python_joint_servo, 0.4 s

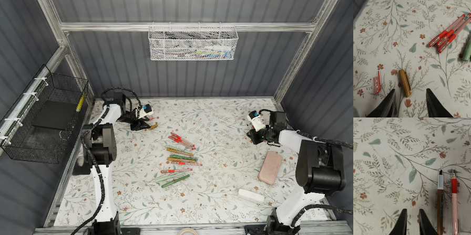R joints -11 102 60 -12 -20 -27, 435 -319 59, 59 26 -76, 40 -91 0, 18. L joints 2 134 111 -51 46 76, 508 205 72, 21 -70 -68, -98 -20 -8, 45. Camera -134 61 877, 64 -1 -77, -2 -100 -1
right.servo_j([-0.185, 1.788, 1.046, -0.216, -0.354, -0.475])
right.gripper.move(0.018)
left.servo_j([0.042, 2.347, 1.930, -0.888, 0.805, 1.322])
left.gripper.move(0.045)

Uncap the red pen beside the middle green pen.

right.servo_j([-0.043, 1.748, 1.011, -0.220, -0.334, -0.445])
left.servo_j([0.027, 2.270, 1.856, -1.032, 0.853, 1.592])
